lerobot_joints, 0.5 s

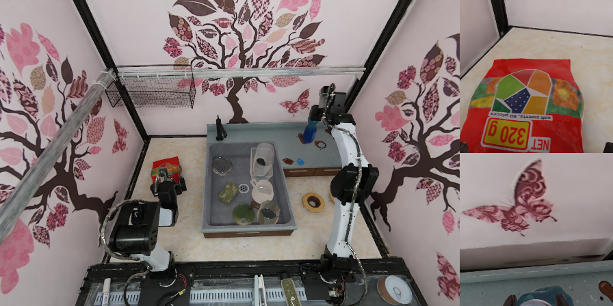R joints -6 129 134 -34 -2 -1, 632 -363 287, 87 -5 -49, -6 -100 0, 29. L joints 0 92 20 52 -15 -4, 384 354 86, 90 29 -32, 29 -96 -4, 95. Camera -126 62 885, 64 -1 -77, -2 -100 -1
{"right_j1.pos": -5.9, "right_j2.pos": 129.1, "right_j3.pos": 134.2, "right_j4.pos": -34.3, "right_j5.pos": -2.4, "right_j6.pos": -1.1, "right_grip.pos": 31, "left_j1.pos": 0.4, "left_j2.pos": 91.9, "left_j3.pos": 20.3, "left_j4.pos": 51.8, "left_j5.pos": -15.3, "left_j6.pos": -3.9, "left_grip.pos": 100}

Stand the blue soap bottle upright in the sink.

{"right_j1.pos": 6.6, "right_j2.pos": 119.3, "right_j3.pos": 129.9, "right_j4.pos": -34.2, "right_j5.pos": -2.5, "right_j6.pos": -1.0, "right_grip.pos": 0, "left_j1.pos": 0.4, "left_j2.pos": 91.9, "left_j3.pos": 20.3, "left_j4.pos": 51.8, "left_j5.pos": -15.3, "left_j6.pos": -3.9, "left_grip.pos": 100}
